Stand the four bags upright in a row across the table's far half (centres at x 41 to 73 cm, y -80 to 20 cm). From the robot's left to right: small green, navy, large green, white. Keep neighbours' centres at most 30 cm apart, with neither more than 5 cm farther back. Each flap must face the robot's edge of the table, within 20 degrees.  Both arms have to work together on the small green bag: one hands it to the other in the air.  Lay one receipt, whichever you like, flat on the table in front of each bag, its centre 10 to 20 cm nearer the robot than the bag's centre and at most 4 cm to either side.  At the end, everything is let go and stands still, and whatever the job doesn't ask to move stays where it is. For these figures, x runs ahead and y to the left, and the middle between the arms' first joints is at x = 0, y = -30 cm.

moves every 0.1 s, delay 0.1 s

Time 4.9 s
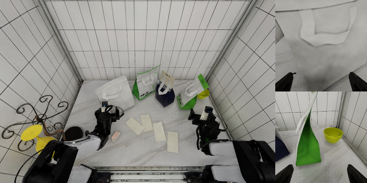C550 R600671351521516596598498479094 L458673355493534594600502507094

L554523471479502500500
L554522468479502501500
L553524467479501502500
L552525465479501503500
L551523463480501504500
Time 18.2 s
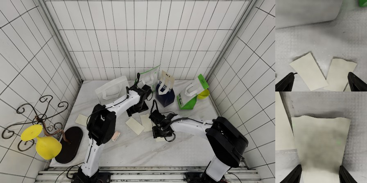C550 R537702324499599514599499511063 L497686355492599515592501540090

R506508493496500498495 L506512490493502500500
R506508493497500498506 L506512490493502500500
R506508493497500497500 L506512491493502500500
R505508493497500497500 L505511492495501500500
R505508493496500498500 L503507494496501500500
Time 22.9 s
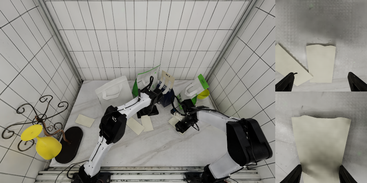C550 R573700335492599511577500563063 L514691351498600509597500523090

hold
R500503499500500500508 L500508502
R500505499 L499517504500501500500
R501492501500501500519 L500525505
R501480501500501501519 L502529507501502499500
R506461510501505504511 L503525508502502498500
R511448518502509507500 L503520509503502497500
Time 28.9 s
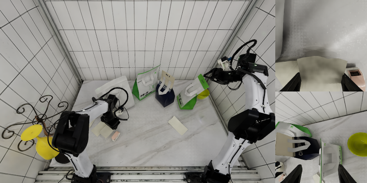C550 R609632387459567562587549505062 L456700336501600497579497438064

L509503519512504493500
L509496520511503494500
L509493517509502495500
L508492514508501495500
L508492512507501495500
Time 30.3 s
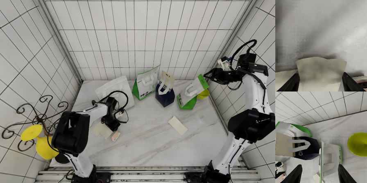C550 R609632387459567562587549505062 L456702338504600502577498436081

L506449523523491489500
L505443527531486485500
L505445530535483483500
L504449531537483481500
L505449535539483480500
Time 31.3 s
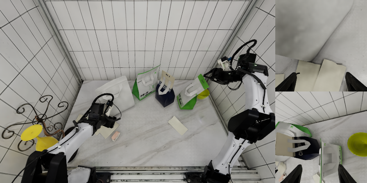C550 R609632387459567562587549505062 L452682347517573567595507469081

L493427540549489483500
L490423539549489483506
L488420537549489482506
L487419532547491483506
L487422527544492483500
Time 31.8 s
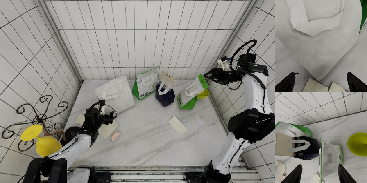C550 R609632387459567562587549505062 L446672356513540591599501485088

L488426521540494485500
L490428516538495486500
L492432512534496488500
L492436508532496489500
L493441506528497491500
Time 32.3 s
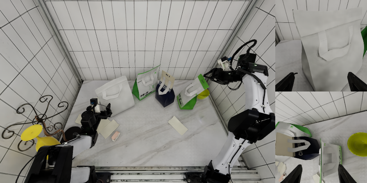C550 R609632387459567562587549505062 L442663361509514599599491492089

L494447504525498493500
L496452502520499495500
L498457500517499496500
L500462499515500497500
L500464499514500498500
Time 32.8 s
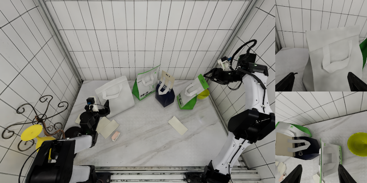C550 R609632387459567562587549505062 L441659362507506600599488493089

L500466499513500498500
L500468499512500498500
L500470499511500498500
L501475499509500499500
L501482499507500500500
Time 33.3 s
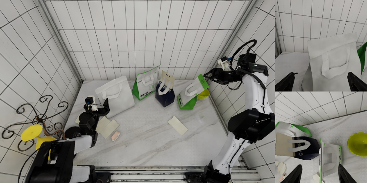C550 R609632387459567562587549505062 L441652361507496600599487492089

L501490500503500500500
L501496501
hold
L501501501
L501502502
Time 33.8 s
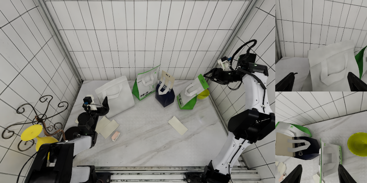C550 R609632387459567562587549505062 L441650361507493600599487492089

L501502502
L500502501
L500503501
L500503500
hold
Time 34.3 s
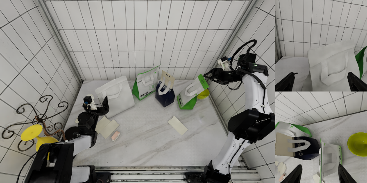C550 R609632387459567562587549505062 L441650362507494600599487492089

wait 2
L501500507
L501499515
L501499527
L502501534
L503502537
L504501537
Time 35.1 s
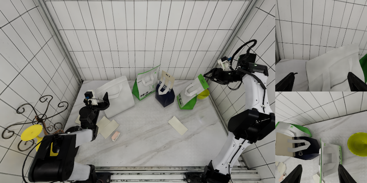C550 R609632387459567562587549505062 L440648372506493600599487493089

L504502531
L504504525
L503507514498501501495
L503508508498501501495
L502509503498501500478
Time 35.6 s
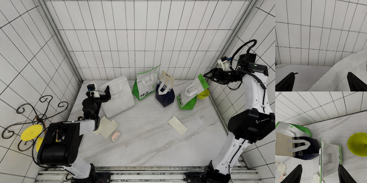C550 R609632387459567562587549505062 L441647381506493600599487493081

L502508503498501500481
L502507502498501496470
L502507502498502491479
L502506502498502485468
L502506502498502481479
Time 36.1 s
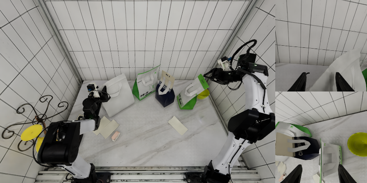C550 R609632387459567562587549505062 L441647381507493600598481492038

L501505501498502480472
L502504501498502481483
L502503501498501486481
L501504501498501491490
L501505500498501496500
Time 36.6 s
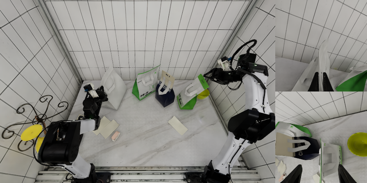C550 R609632387459567562587549505062 L441647381507493600592462491003

L500506500
L501505500
L501505500
L500496500
L500486500
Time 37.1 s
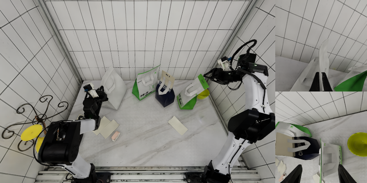C550 R609632387459567562587549505062 L441648381507493600592461491002

L500476500
L500465498
L500467498
L500477498
L501489499
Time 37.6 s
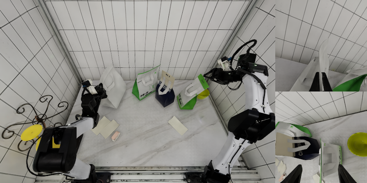C550 R609632387459567562587549505062 L441641382507496600592461492002

L501495499
L500491499
L500489499504500500499
L500489499504500500499
L501489499504500500499
L500489499504500500499
L500489499504500500499
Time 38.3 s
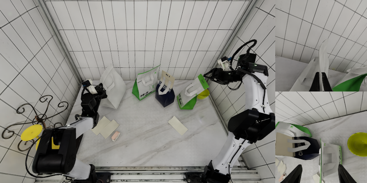C550 R609632387459567562587549505062 L441641382507497600592460493002

L500491499503500500499
L500494499
L500498500
hold
hold
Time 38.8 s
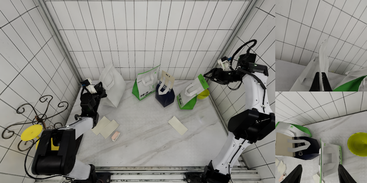C550 R609632387459567562587549505062 L441639381507494600592461491002

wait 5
L503500492500499500499
L507499484500497501499
L515498467500497501499
L520501453498496501499
L524505443497498501499
L525508440495499501499
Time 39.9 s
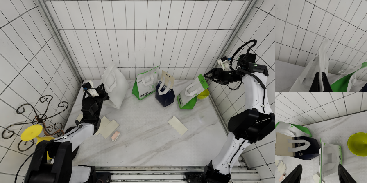C550 R609632387459567562587549505062 L450632368507488599591460488002

L529514442494502502499
L533519446492505503499
L541525452491508504499
L546529456490510506499
L552533461490512507499
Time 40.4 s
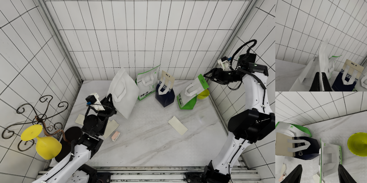C550 R609632387459567562587549505062 L471627343524484596586458472002

L554534464491513508499
L554534465492512508499
L554532464494512508499
L551531461495511508499
L548529459497511507499
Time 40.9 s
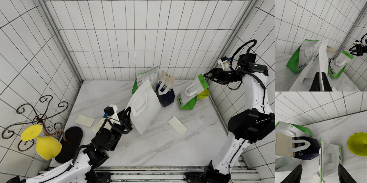C550 R609632387459567562587549505062 L494631327546488588578458454002

L544528459498509506499
L541528459499508506499
L532528465500506505499
L526528470501504504499
L515531481501501503499
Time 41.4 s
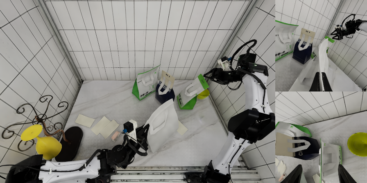C550 R609632387459567562587549505062 L515639308562493578570460441002

L507532489501500503499
L499528496
L496523499
L496516499
L496514499501499503499
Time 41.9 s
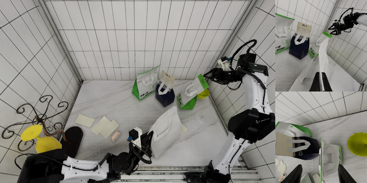C550 R609632387459567562587549505062 L517646306562492578569459441002

L496512499501499504499
L497514499500500505499
L497516499500500506499
L498517498500500507499
L498515499500500506499
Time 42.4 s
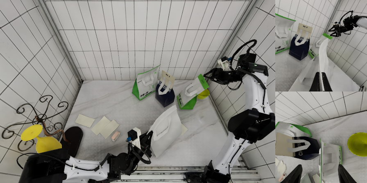C550 R609632387459567562587549505062 L516647306561491579570460441002

L499510499500500505499
L500505500
L500505500
L500505500
L500505500
L500505500
L500504500
L500504500
L500504500
L500504500
L500504500
L500504500
L500504500
L500503500
L500503500
L500502500
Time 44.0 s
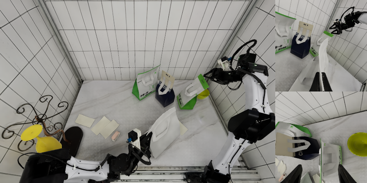C550 R609632387459567562587549505062 L516647306561492578570461441002

L500502500
L500502500
L500505500500500501526
L500507500500500501526
L500504500500500500540
L501487500500500493528
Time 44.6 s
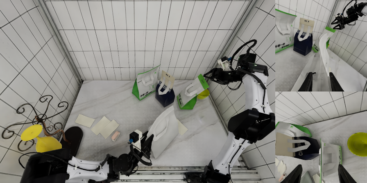C550 R609632387459567562587549505062 L516654306562499579575469441036

L500478498500501489518
L498476495500503488500
L496475492500504487500
L494477489500505487500
L494479487499505487500
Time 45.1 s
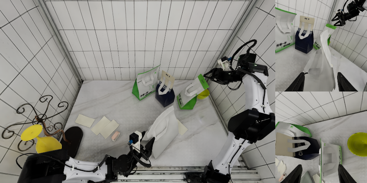C550 R609632387459567562587549505062 L514654304563500578574470440053

L494480485499506488500
L492480484499506487500
L490481483499505487500
L488483483498504488500
L486483485498502488500
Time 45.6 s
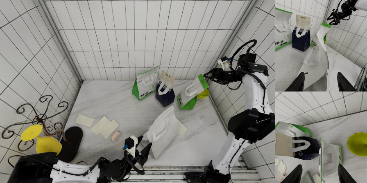C550 R609632387459567562587549505062 L510654297569499572569470434053

L483486500496498488500
L481492512493495489500
L480496523491492489500
L480498528489492488500
L481502530488492488500
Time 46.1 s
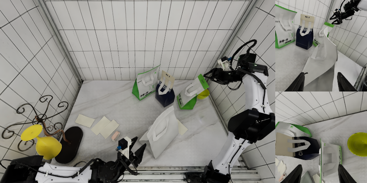C550 R609632387459567562587549505062 L502656301564502577573467440053

L482503530487493488500
L481505531485493488500
L479507532484492487500
L475510534481490488493
L474512535479488489493
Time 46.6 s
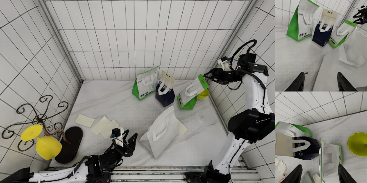C550 R609632387459567562587549505062 L490666315549516585582459460051

L473511534477486492492
L475506534477484492495
L476504531476483495493
L475506530475482499495
L473506526475482501493
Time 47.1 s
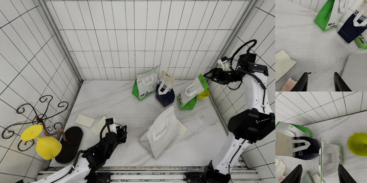C550 R609632387459567562587549505062 L474677327525549583591460496040

L471505525476482503495
L466505521476482503494
L463505520476481503500
L458504518477480501493
L456506516477480501495
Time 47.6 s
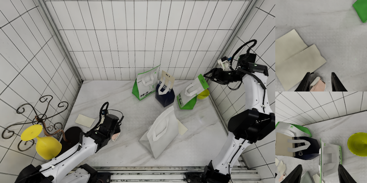C550 R609632387459567562587549505062 L458686333498580560593480530031

L456506513479481499500
L459504512481482499500
L467501512485485499500
L472499513489487499500
L480497514494490499500
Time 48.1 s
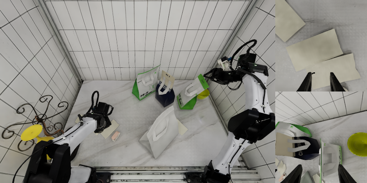C550 R609632387459567562587549505062 L441692333484595528585498553028

L484495515497492499500
L492492516501494499500
L496490518505495499500
L499490519507496499500
L499490520508495498500
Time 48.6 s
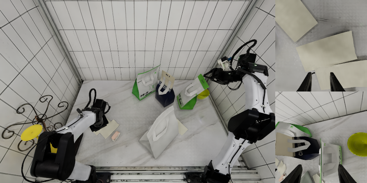C550 R609632387459567562587549505062 L437693332482597518583505556028

L499490521509495498500
L499490521509495498500
L499491520508496499500
L500494514506496499500
L500497509504497499500
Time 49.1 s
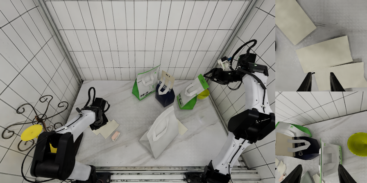C550 R609632387459567562587549505062 L437691336483596522582501558028

L500499504502498499500
hold
hold
hold
hold
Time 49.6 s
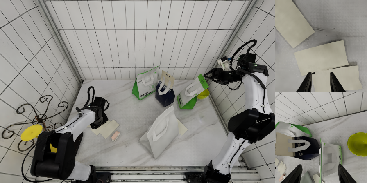C550 R609632387459567562587549505062 L437690337483596524581499559028

L499509501
L498518503500502500500
L497526504
L496531502499504501500
L497528500499504501500
L498523501500505501500
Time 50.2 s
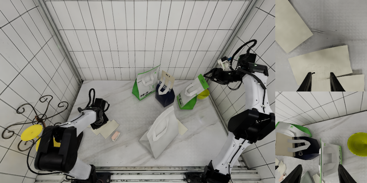C550 R609632387459567562587549505062 L435698339483596523580500559028

L499519498499504500500
L500518493497504500500
L500514491496504500500
L500511491497503500500
L500507492497503500500
